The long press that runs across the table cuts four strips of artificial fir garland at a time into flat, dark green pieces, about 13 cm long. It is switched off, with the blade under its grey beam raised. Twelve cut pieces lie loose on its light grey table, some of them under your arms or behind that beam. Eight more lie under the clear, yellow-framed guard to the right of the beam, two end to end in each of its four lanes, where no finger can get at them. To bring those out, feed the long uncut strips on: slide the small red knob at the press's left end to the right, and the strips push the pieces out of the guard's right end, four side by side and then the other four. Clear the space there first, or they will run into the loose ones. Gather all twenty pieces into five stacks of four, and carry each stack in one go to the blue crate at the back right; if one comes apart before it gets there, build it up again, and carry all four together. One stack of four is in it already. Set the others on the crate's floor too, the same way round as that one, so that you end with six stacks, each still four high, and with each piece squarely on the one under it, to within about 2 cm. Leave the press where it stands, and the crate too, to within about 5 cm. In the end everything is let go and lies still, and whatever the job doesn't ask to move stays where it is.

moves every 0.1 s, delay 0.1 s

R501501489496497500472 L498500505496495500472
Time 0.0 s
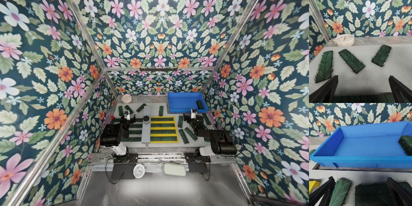C550 R592702377488537592599509510092 L439701378502525597600503497092

R502502477492493500472 L497501510491491500472
R502502465487489499485 L495499516487486500485
R500505457484486498500 L492495520486482500500
R496514452480483497500 L488500518483479499500
R494520449477482497500 L486508514480478498500
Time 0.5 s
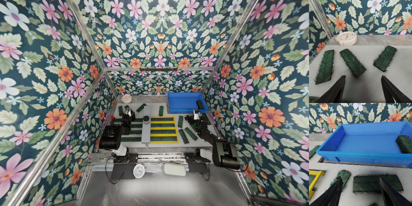C550 R596698367482545588598507516065 L439700384490536593600503509065

R492519449476481497500 L486511511479478496500
R492514449478481496500 L486510510479477496500
R491511448479480495500 L487513510479477495500
R491511446479480495500 L488515508478478494500
R491510445480479494500 L488515506479478493500
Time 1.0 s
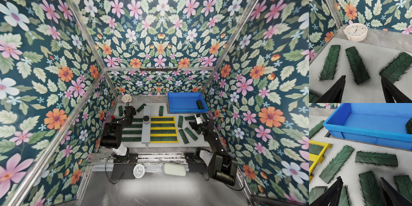C550 R598702351474565571595504531065 L436699393472555579595502532065

R490508445481480494500 L489513504480478493500
R488506457486483497500 L492511499485483495500
R488504461488484498500 L494511497486485495500
R489502465490486498500 L494510496487487495500
R492499468491488497500 L495506502489487495500
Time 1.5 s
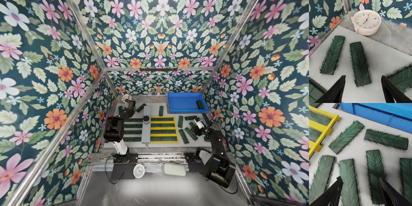C550 R598704337470579554589502545065 L433702396464570561587501549065

R491498473493489498500 L495504502491489496500
R493498476494491498500 L494504499492490497500
R494499478494492499500 L494504498493491498500
R495498480495494499500 L495503498494492499500
R495497482495494499500 L496502500495493499500
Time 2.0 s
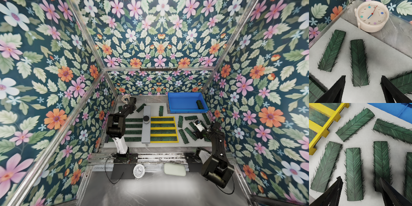C550 R598704331469583547584501554065 L433703398463577553582500557065

R495496483496495499500 L495501501495493499500
R495496483496495499500 L495500501495493499500
R495496486496496499500 L495500500496494500500
R495496489496497500500 L495501498496496500500
R495496491497498501500 L495502497497497501500
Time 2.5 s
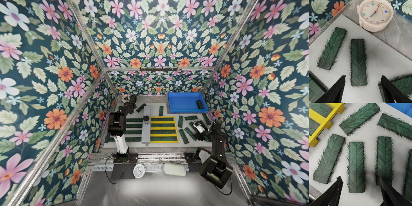C550 R598704327471585544582499557065 L434703399463579548579500561065

R495496493498499502500 L495501499498497501500
R494497493498499503500 L495500500498498501500
R494497493498499503500 L495500500
R495497494498499502500 L495499500
R496497497 L496499499
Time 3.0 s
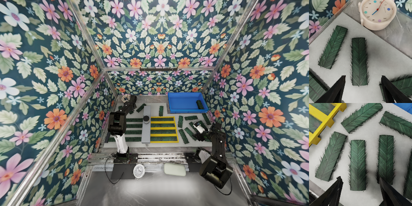C550 R598704326470586542581500558065 L433703399462580546578501562065

R497498498 L498499500
R498499499
hold
hold
R499499502
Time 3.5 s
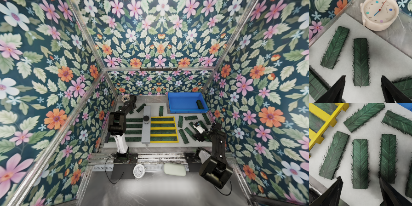C550 R597704325469586541581501559065 L432703398461580545578502563065

R499499502
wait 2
L495506505
L490512510501499500500
R496509509 L485519516
R491517517 L482522519
R488528521 L486521519
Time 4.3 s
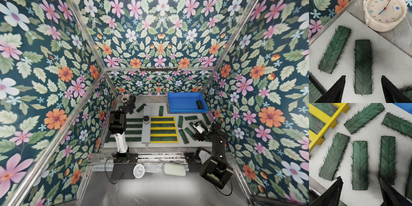C550 R595704328468585542579500561065 L427709401459581543576504565065

R491537521499503500500 L491519518503501499500
R499536516499505499500 L498516514503502499500
R504532512500505498500 L502514511503503499500
R507523508501505497500 L504510507503503499500
R506517505502503497500 L504510505502503499500
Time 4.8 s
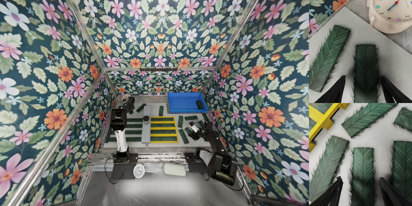C550 R592715332465585540580504560065 L424716405458580544575503566065

R505515502500502497500 L504513501501503499500
R504516499499501498500 L504518499
R503515497498501498500 L504518497499502499500
R502514496498501498500 L504516497499502498500
R502512496498501498484 L504512497499502498484
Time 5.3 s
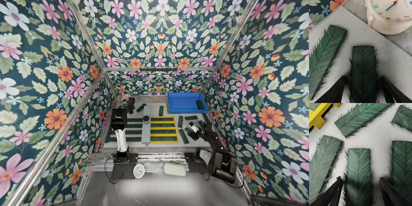C550 R592717334466584543580502560065 L424718406458579546575502566065

R502511496498501498484 L504512496498502499484
R502510495497501498467 L504511495498502499467
R502510494497501498475 L504511495498502499475
R501509494497501498487 L504509494497502499487
R501507494497501498487 L503506494497502499487
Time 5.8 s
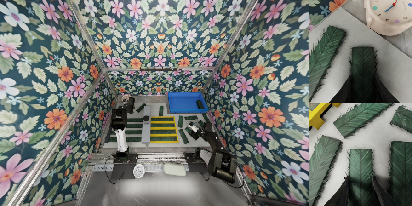C550 R592717334467584543580501560038 L424718407458578546575501566038

R502493494497502499487 L503490494497503499487
R502478494497503499490 L504474494497504499490
R503468497497508499490 L504464494497509499490
R504463500498512499490 L504454496499514498490
R502479496496510500490 L503457500501512498490
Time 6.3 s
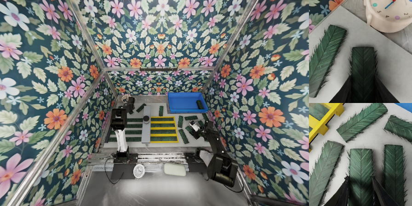C550 R593708335470583547583498556038 L425715405461581544578504562038

R501494492494507500490 L503466502503509499490
R502503492494505500490 L504478503502506499490
R502503495496503499490 L505485501502504499490
R502502498498502499490 L505486501502503499490
R502501499 L504485501503503499490
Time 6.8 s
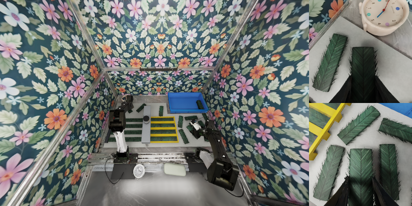C550 R593707334471585545586502551038 L424710405464581546582504558038

L503485502503502499490
L503486502503501499490
L501492501
hold
hold
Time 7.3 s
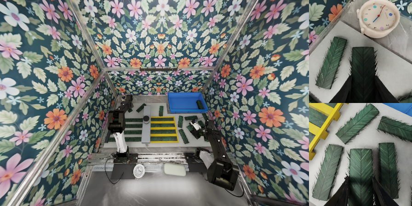C550 R593707333473585544586501551038 L425706405465580549583501556038

hold
L490503500500503500490
L479505499500506500490
L467508498500509500490
L462510497500511501490
L463510498501513501490
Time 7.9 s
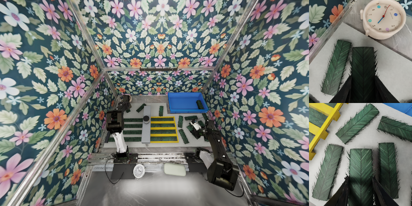C550 R593707333473585544586501551038 L416708404468581549585502552038

L467509500502515501490
L470510502502516500490
L472511502502516500490
L481516502502513500490
L489523502501511500490
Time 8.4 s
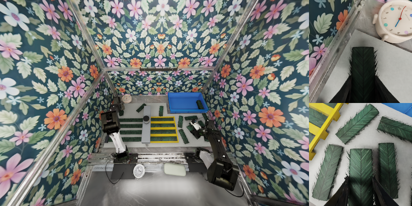C550 R593707334473585545586501551038 L401708403474580555591501541038

R488503497500504500490 L499524502499508500490
R476506494500507500490 L503524501498505499490
R466510490499512500490 L502522500498503499527
R468516489498519501490 L501521499498502499527
R472519491497524501490 L501521499498501499519
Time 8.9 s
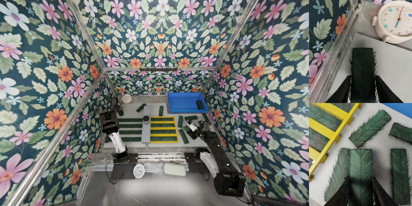C550 R580707330472585545585500553038 L400709404477579558594502535063

R476519495498528500490 L501522498
R487520501500527500490 L503526493497501498500
R497521506502525500490 L506529488497501498500
R508516509503521500490 L505529488497500498500
R508509510503515500490 L503523494
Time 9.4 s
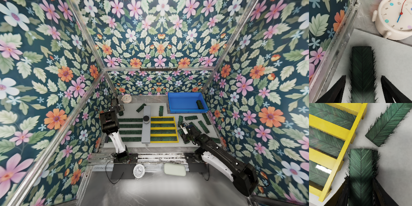C550 R571714326481587546593501537038 L402715401479580555594501534064

R506504509504510500527 L501516501
R505504507503506499527 L500517502
R504504505502504499519 L501519500
R504506503502503499500 L501520498
R505509498 L501517498499500499484
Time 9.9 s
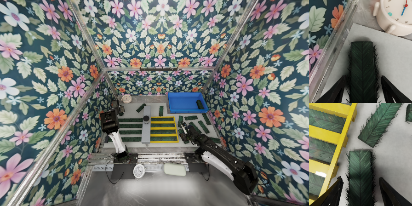C550 R572714328483585549595501531064 L401717402478579557594501534064

R505510494 L501514498499500499484
R503509495 L501513498499500499467
R501507498 L502512498499500499476
R500506501 L501511497498500499486
R500507501 L501509497498500499487
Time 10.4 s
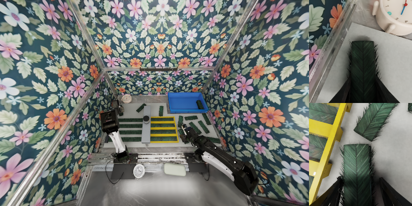C550 R573718327485585550596500529064 L402717402479579558594500534038

R500505501 L504494499498502500487
R500505500 L507480500498504500490
R501505498499500499484 L516473505498511500490
R502505497498500499484 L525467509499518500490
R502505496498499499467 L531465513501523500490
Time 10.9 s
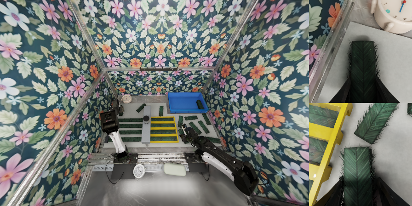C550 R573718328484584552596501529049 L403715402483581556596501528038

R502505496498499498476 L536465515502525500490
R502503496498499498486 L538468516502526500490
R502502496498499498487 L538470515502527500490
R507488498498499498487 L537471514501527500490
R511475499 L536474513501526499490
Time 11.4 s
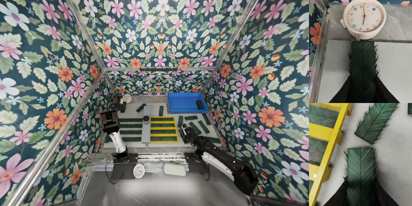C550 R573718328484584551596501529038 L415705409500580560600501499038

R510473499 L529483508500520499490
R514474502 L528491506499518499490
R516480503499497500490 L526497503497517499490
R518483504499496500490 L524497505497516498490
R511483504500494501490 L522496505498514498490
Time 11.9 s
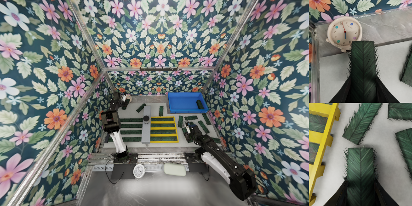C550 R582712329490586549597499523038 L422699413512579560597502478038

R505484504501492502490 L519497504498512498490
R502485504502492502490 L518499502498511498490
R501485505502493502490 L517499503498509498490
R501484505503494501490 L516499502498508498490
R502484506503495501490 L515499503499508498490
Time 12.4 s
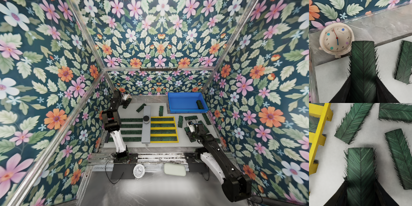C550 R586710329488587548597500526038 L426697414518580558595502468038

R502484506503495502490 L514499503499508498490
R503485506503496502490 L514499503499508498490
R499487505502496502490 L512500502499506498490
R496488504502495502490 L511500501499505498490
R495489504502496502490 L510501501499503498490
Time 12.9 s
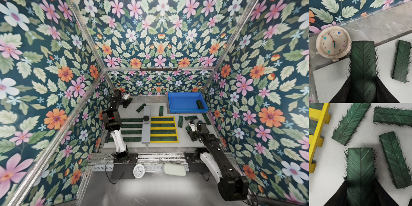C550 R588708330487587548597500526038 L428697415521580556593502463038

R496489504503497501490 L509501501499503498490
R496489504503497501490 L509500502499503498490
R497489504503497501490 L508500502499503498490
R497490504503498501490 L507500502
R497493503 L505501500
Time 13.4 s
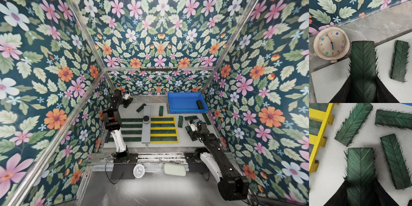C550 R587706331485586549596500529038 L430697415523580556592500461038

R498497501 L502501499
R500499500
hold
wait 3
R509502508500497500490
R517505516500495500490
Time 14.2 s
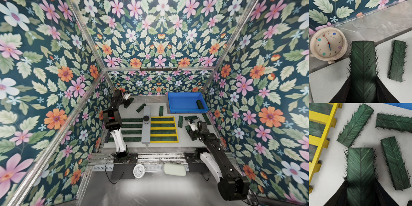C550 R587706331484585550595500530038 L430697415524580555592499460038

R524507524500492500490 L512505500501502500490
R523507529502487500490 L523510499501505500490
R523504533505484500490 L536516497500508500490
R523502535506482500490 L542519495500509500490
R522502535507482500490 L542519495501510501490
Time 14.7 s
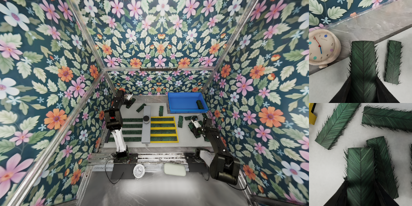C550 R599711340481588543594504534038 L440701414528580552589499454038

R521504533507483500490 L541518496502509501490
R515509524506486500490 L539517497502509501490
R508512516505489500490 L539517498502509500490
R501509508503492500490 L537519498502509500490
R499506504502495501490 L536523497501509500490
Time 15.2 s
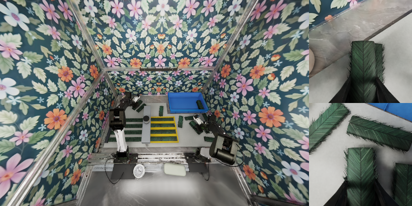C550 R606714349475586544588502547038 L457706413535580549581499442038

R498503502502497501527 L528526496500507500490
R498503500501498502527 L519526497500505500490
R497504499500499502519 L509519498
R497505498 L502512499
R499508494 L500506499501500500527
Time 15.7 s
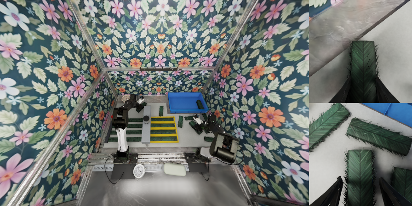C550 R607714350474585545587500549064 L465713413538580546577499437042

R501511489 L500505498501500500527
R501513489 L500506497501500500519
R499515490 L500505496
R497514494 L500504498
R498514495 L499504500
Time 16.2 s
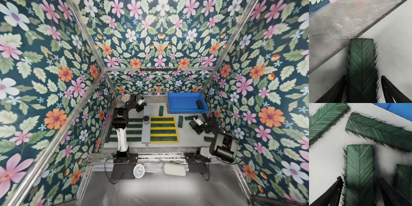C550 R608717348473585545587501549064 L465716412538580546577499436064

R498512495 L499505501
R498510496 L499508500
R498508496499500501484 L499511500
R497508495498500501484 L499514499
R497508493498500501467 L499515499
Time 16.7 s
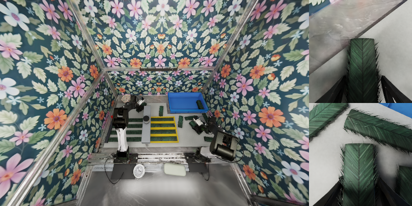C550 R607718349473585546587501550049 L465717412539579548577501436064

R498507493497501500475 L499513499
R498506493497501500486 L499510499498499500484
R498504493497501500487 L499511497498499500484
R502489494497504500487 L499510496497499501467
R506475496497507500490 L498510496497499501475
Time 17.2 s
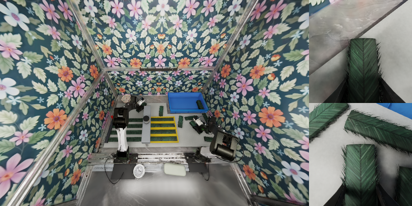C550 R607718349473584546587501550038 L465718413539578549577501436039

R515469502498514500490 L498508495496499501486
R525469508499520499490 L498506495496499501486
R527479507498523500490 L498496495496499501486
R524487505497522501490 L498488495496499501490
R520489504497520500490 L498482495496499501490
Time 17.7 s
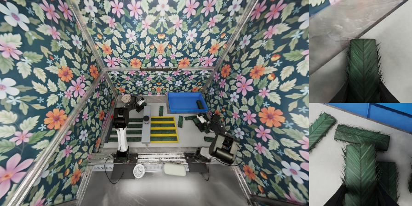C550 R614709352481585550594501533038 L465718413539578548577501436039

R516491504498515500490 L498480496497499501490
R514492504499513499490 L498477498
R513492503499511499490 L498474499
R513493504499510499490 L498471500
R513492505500509499490 L499469502
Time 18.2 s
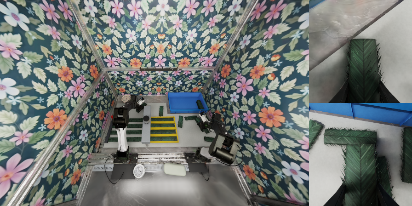C550 R618708352487586550598503520038 L465717411539581544577497436039

R512493504500509499490 L498467503503499501490
R511494503500509499490 L499464504504499501490
R511494504500508498490 L499462505505499500490
R510494504500507498490 L499464505506499500490
R509494504501505498490 L499467505506499500490
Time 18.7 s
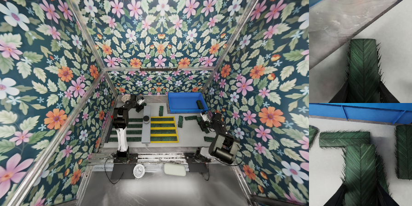C550 R619707353490586550599503514038 L465715410539582542577496436039

R508494504501504498490 L499471505505499500490
R507495504501503498490 L499473505505499501490
R507495504501503498490 L499473505505499501490
R507494504501503498490 L499473506505499500490
R506495504501503498490 L499475506505500500490
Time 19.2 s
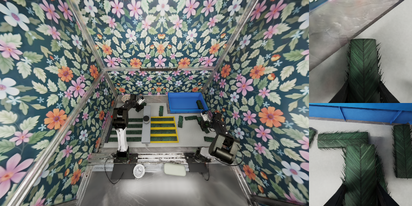C550 R620706353491586550599503512038 L465712411539581543577497436039

R504497502 L499482505504500500490
R502499501 L499494501
L499503498
L499506498
L499506498
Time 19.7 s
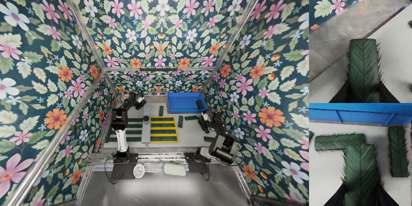C550 R622706354494586551600502510038 L465706412539579547577500436039

L499506499
L499505499
L499505499
L499505499
L499505499
L500505499
L500505499
R509501507 L500505499
R517503515 L499505499
R526505523 L500504500
R529507526 L500503500
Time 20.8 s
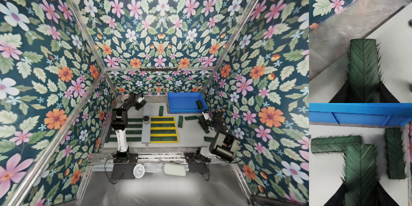C550 R626707357494586550600502508038 L465706412539580546577500436039

R529507526 L500502500
R529506527 L500502501
R528506527501498500490 L500502501
R528507527 L500502501
R526508525
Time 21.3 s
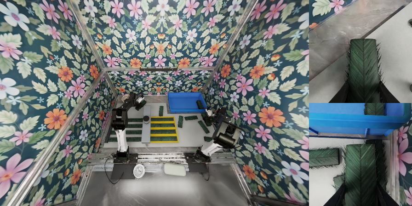C550 R639709369496586550600501507038 L465707412539580546577500436039

R525510523
R518514516
R511518510
R502515504
R499510502
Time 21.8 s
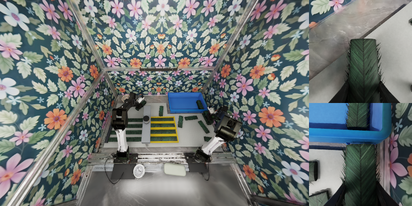C550 R647714375496586550600500507038 L465707412539580546577499436039

R499505501501498502527
R498504501501499502527
R498504500500499502518
R497505499
R497509496
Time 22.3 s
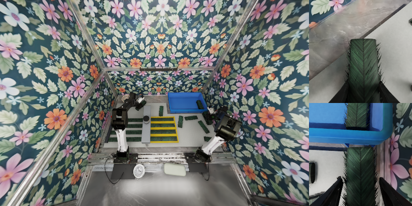C550 R647714376496586551600500507064 L465707412539580546577499436039

R498511493
R498513493
R497516493
R496519494
R496520494
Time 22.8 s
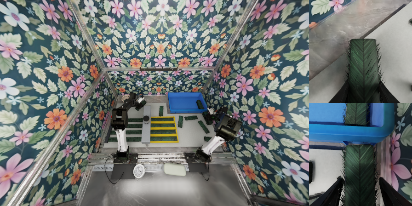C550 R648716376495585552600501508064 L465707412539580546577500436039

R496518495
R496514495
R497511495499499501484 L510495504500498500490
R496511494499499501484 L520491507500497500490
R495510494498500501468 L530487511500495500490
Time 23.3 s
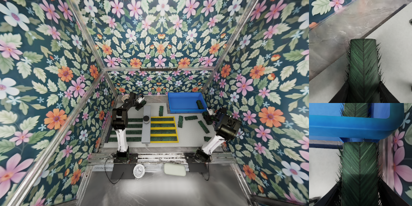C550 R648718376495585553600501509049 L466706413538580547578501437039

R497510493497500501476 L538486511499494500490
R497507493497501501486 L538488510498492500490
R497505493497501501487 L534490509496490500490
R497490492497501501487 L529493507496488500490
R496475492497501501490 L526495506495487500490
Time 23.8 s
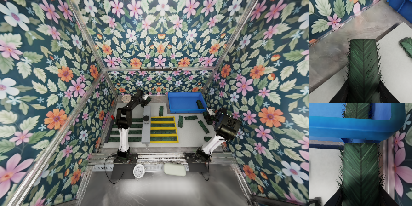C550 R647718376494584553600501509038 L483700420536578551580502440039

R497469493497501501490 L519498503495488500490
R493457492499502500490 L518499503496487500490
R490450493500503498490 L516499503496487500490
R487450491500504498490 L516499503497487501490
R490459494500504498490 L513499502497489501490
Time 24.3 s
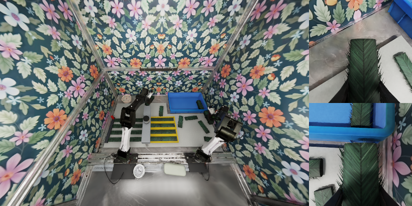C550 R645708373494586551600503507038 L492698423530579554587501450039

R488467496500504499490 L509500500497490501490
R486474497499503500490 L506501500497491500490
R486475498499503499490 L504501500497491501490
R488473500501503498490 L504502499498492501490
R491473500502503498490 L504502499498494501490
